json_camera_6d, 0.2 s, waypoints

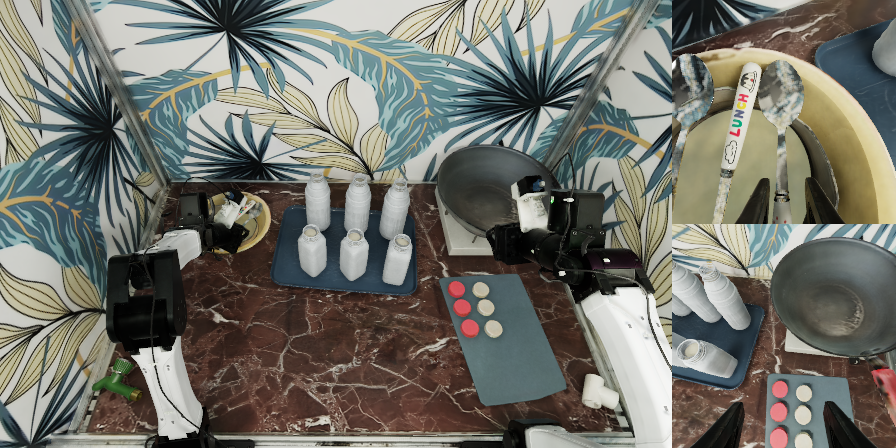R 326 19 743, -11 -17 98, 99 -11 9, 58. L -251 18 1022, 34 -7 94, 88 38 -29, 27. Camera 884, 1 -61 -79
{"right": {"position": [0.326, 0.019, 0.743], "rotation": [-0.088, -0.980, -0.181, 0.990, -0.106, 0.094], "gripper": 0.058}, "left": {"position": [-0.251, 0.018, 1.022], "rotation": [0.333, -0.925, -0.186, 0.880, 0.375, -0.290], "gripper": 0.027}}

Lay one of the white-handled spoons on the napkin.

{"right": {"position": [0.326, 0.019, 0.743], "rotation": [-0.086, -0.980, -0.182, 0.990, -0.105, 0.095], "gripper": 0.058}, "left": {"position": [-0.254, 0.008, 1.025], "rotation": [0.316, -0.928, -0.196, 0.893, 0.361, -0.270], "gripper": 0.027}}
